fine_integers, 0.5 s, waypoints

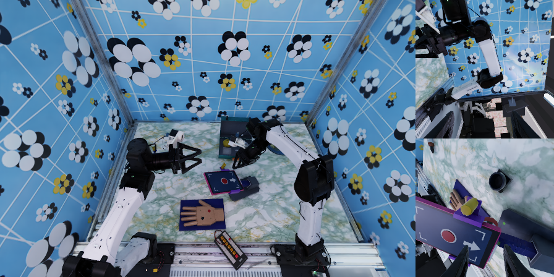R 319 -62 160, -26 56 -79, 49 -62 -61, 41. L 232 105 362, 14 -99 0, -11 -1 99, 65. Camera -119 67 883, 64 0 -77, 1 -100 0
31898,-6232,16002,-23589,-7562,1009,4050,23163,10474,36180,15712,217,2038,6484

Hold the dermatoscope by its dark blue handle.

30846,-7972,15617,-26583,583,3172,4508,23134,10474,36196,15697,182,2060,6558
